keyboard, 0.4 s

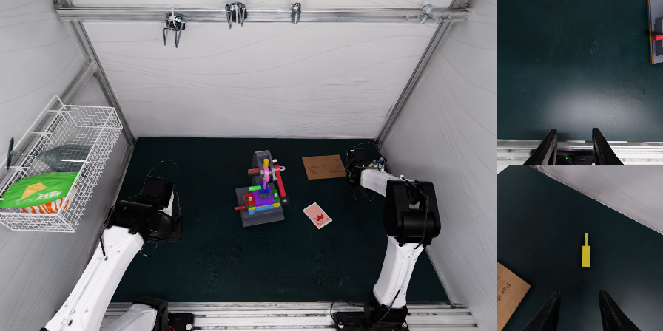R 461 832 603, 52 74 42, 59 4 -81, 40. L -220 697 333, -1 94 33, 100 0 2, 40. Camera 877, 1 77 64, 100 -1 0

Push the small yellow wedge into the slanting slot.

R> a1
